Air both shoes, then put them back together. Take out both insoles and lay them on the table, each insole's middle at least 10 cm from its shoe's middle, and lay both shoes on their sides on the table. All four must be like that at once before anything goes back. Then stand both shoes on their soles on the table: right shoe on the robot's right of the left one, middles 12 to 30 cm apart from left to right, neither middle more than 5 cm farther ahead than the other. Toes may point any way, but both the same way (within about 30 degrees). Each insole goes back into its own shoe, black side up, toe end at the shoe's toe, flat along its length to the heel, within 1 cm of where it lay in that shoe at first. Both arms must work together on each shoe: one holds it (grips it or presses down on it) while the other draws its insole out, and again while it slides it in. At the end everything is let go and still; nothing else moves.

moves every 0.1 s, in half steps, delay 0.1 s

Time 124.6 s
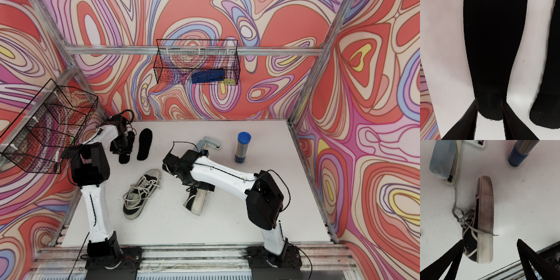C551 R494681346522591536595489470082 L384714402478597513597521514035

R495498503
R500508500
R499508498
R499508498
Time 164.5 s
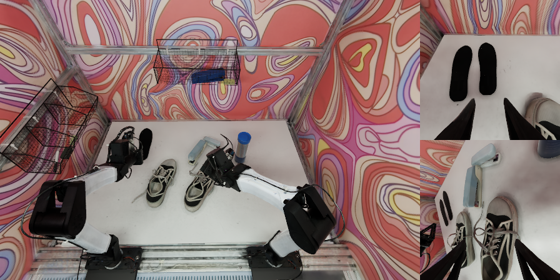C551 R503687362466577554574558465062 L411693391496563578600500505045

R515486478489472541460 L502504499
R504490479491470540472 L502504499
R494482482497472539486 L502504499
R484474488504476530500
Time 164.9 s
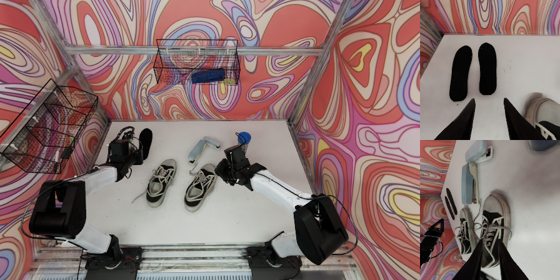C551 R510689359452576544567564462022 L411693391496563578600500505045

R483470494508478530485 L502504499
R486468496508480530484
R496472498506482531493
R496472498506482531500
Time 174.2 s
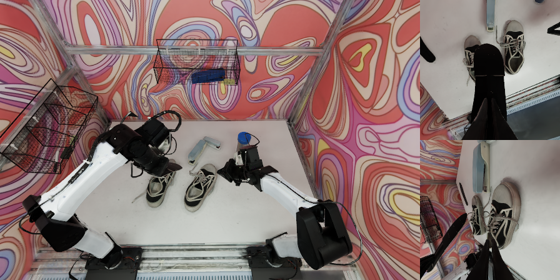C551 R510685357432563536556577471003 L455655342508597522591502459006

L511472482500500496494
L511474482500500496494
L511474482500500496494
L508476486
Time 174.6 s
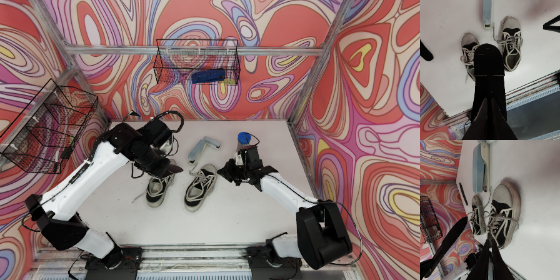C551 R510685357432563536556577471003 L456654340507598520590502457006

L506478490
L503480494504498495494
L502480496504498495494
L503480498504498495494
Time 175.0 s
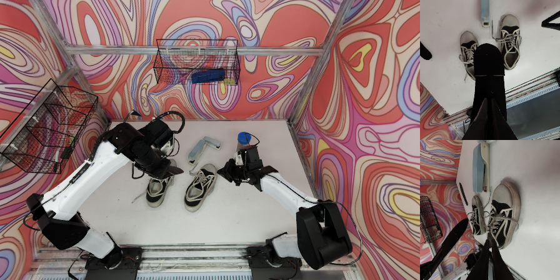C551 R510685357432563536556577471003 L456654339507598519590502457006

L503480498506498494494
L503484498504500495494
L501488497
L499490498
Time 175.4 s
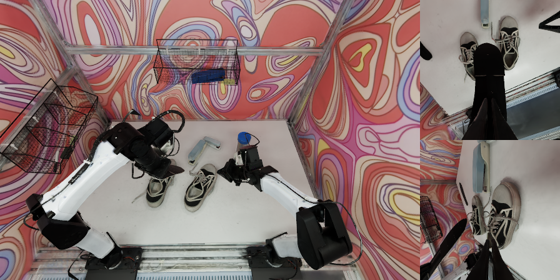C551 R510685357432563536556577471003 L457653339508598520590501457006

L499492498
L496494498
L498496497
L497496499
L499496498
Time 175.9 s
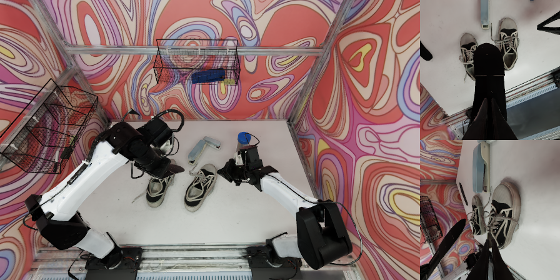C551 R510685357432563536556577471003 L457652339509597520590501457006

hold
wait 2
R494520522 L508502486
R487540542499498498500 L517504474
R482556561 L524506461
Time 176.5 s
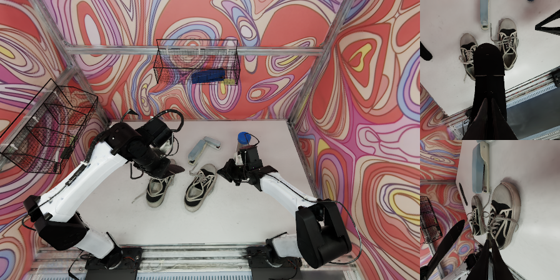C551 R509689358432565535557576469003 L458651337510597520590500456006

R477550573503496498500 L525510456
R473534582512496500500 L522514455499494503494
R471520579516494500500 L518516464500492504494
R466524557517494502500 L521516460502490503494
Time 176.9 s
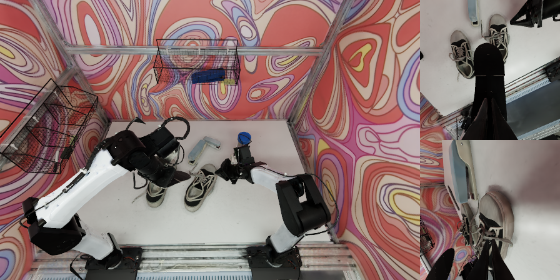C551 R507701367434569531559573465003 L464652328512597519589498454006

R458530536514496501500 L523516457503490505494
R469540518514496501500 L528516449502490503494
R477550504512498500500 L530516448504490502494
R494558494508500502500 L528516449505488504494
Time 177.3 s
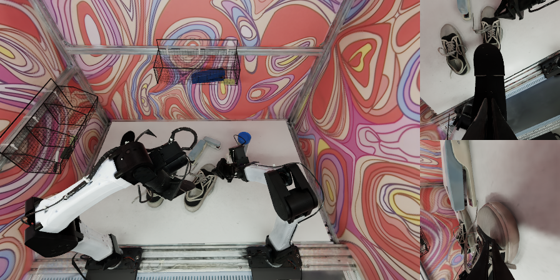C551 R503706370433566533559575470003 L470653319512598518589498454006

R503574485 L531516450505488504494
R506574478495500496500 L520518475503488505494
R507572473488500491500 L509522499500488507494
R512572468480502486500 L501528518497490511494
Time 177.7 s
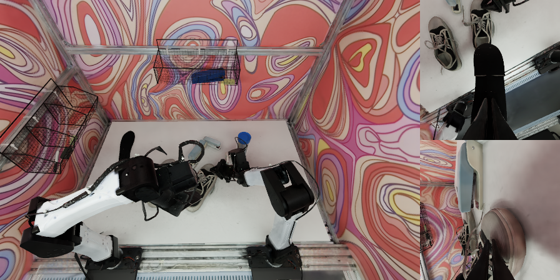C551 R501706373428557540554582479003 L474653310513597518589496455006

R514572464478502485500 L501532522495492512494
R516572463477502483500 L508538530490496515494
R515572462477502483500 L513542534486498515494
R515572462477502483500 L517540534485500513494
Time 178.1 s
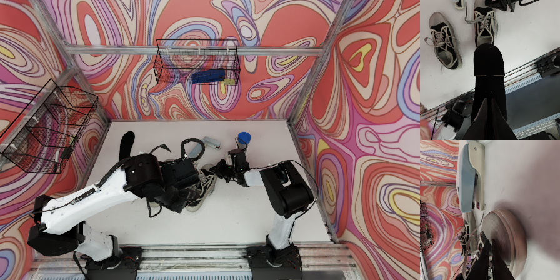C551 R501706373428557540553582480003 L475657314508599515591499459006

R516572463477502483500 L516534528487502510494
R515572462477502483500 L514528524488504507494
R515572462477502483500 L514526524490504506494
R515572462477502483500 L513526523491504508494
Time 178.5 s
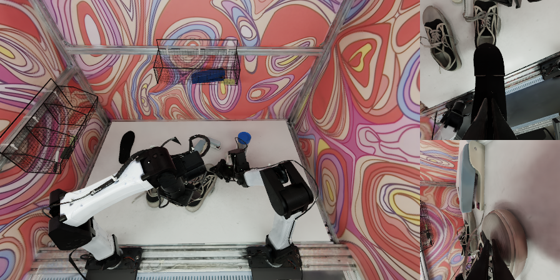C551 R501706373428556541553582480003 L477660318506599509592499460006

R516572463477502483500 L511526519492506507494
R516572463477502483500 L510524517494504506494
R516572463477502483500 L510522517494504506494
R516572463477502483500 L511522519496502505494
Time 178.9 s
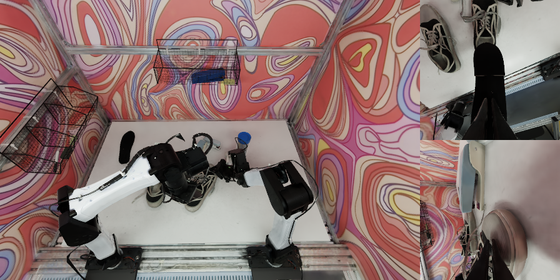C551 R501706373428556541553582480003 L478662320505600507591499459006

R515572462477502483500 L512524521496502505494
R515572462477502483500 L511526519497502506494
R515572462477502483500 L512526521495502507494
R516572463477502483500 L512528521496504505494
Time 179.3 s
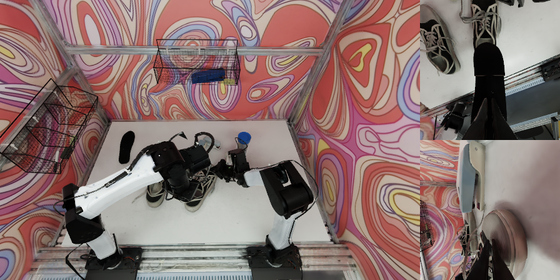C551 R501706373428556541553582480003 L479664322503600505591499459006

R516572463475502484500 L510530522496502505494
R516572463475502484500 L509530520
R515572462475502484500 L511534519
R516572463477502483500 L511534519
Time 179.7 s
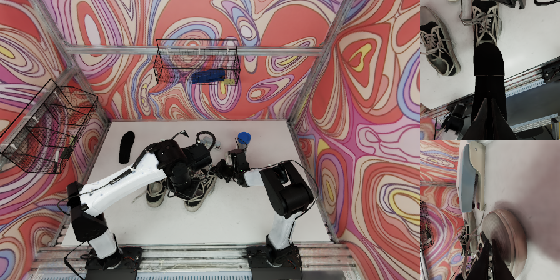C551 R501706373428556541553582480003 L479665324503600505591499459006

R515572462475502484500 L511534519
R516572463475502484500 L510536517499504505494
R515572462475502484500 L509536516499504505494
R516572463477502483500 L507534512499504505494
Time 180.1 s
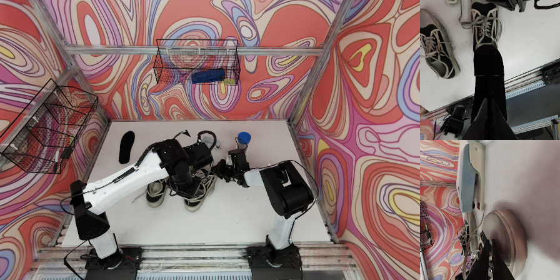C551 R501706373428556541553582480003 L480666326503600505591499459006

R515572462477502483500 L504532511497502506494
R516572463477502483500 L504530511496502505494
R515572462475502484500 L503528510496502505494
R515572462475502484500 L505528509497502506494
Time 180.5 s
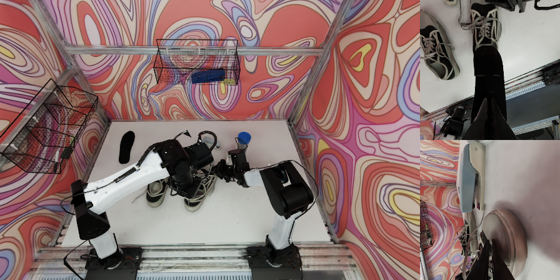C551 R501706373428556541553582480003 L480667326504600505591499459006

R515572462475502484500 L504528507497502506494
R516572463475502484500 L503524505497502506494
R516572463475502484500 L502514503
R515572462475502484500
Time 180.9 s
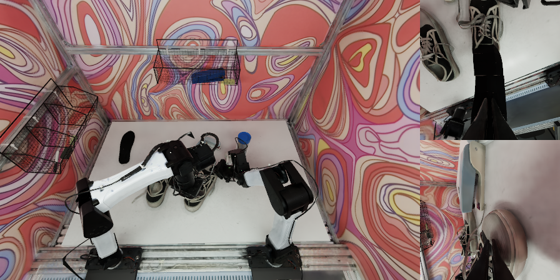C551 R501706373428556541553582480003 L481670327501600503591501458006

R515572462475502484500
R516572463475502484500
R516572463475502484500
R515572462475502484500
R516572463475502484500 L504514511
R515572462475502484500 L510528525
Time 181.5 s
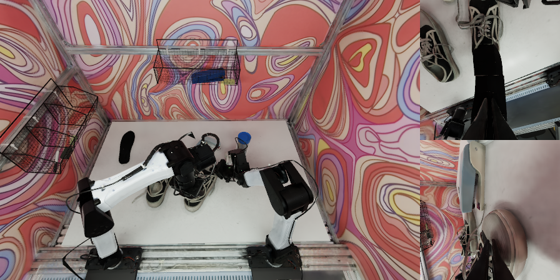C551 R501706373428556541553582480003 L481670327501600504591501458006

R516572463475502484500 L512546532502500499494
R515572462475502484500 L511558531
R516572463475502484500 L510562525507502496494
R516572463475502484500 L508562521509502492494
